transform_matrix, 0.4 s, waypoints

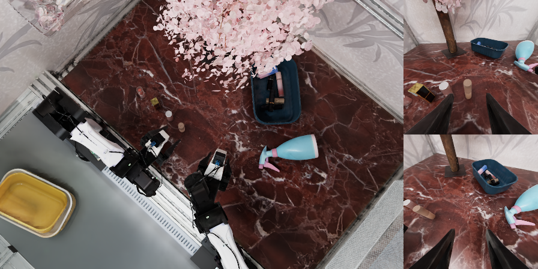R 205 -65 128, 78 32 -54, 39 -92 1, 56. L 162 103 103, 96 -7 -28, -7 -100 -1, 56. Camera 83 -92 1336, 12 10 -99, 67 -74 1
right matrix: 0.493 0.386 0.780 0.205 0.214 -0.923 0.321 -0.065 0.843 0.009 -0.538 0.128; gripper: 0.056
left matrix: 0.283 -0.074 0.956 0.162 -0.027 -0.997 -0.070 0.103 0.959 -0.006 -0.284 0.103; gripper: 0.056

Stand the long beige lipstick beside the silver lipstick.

right matrix: 0.493 0.386 0.780 0.205 0.215 -0.922 0.321 -0.065 0.843 0.009 -0.538 0.127
left matrix: 0.259 -0.067 0.964 0.163 -0.032 -0.998 -0.061 0.106 0.965 -0.015 -0.260 0.109
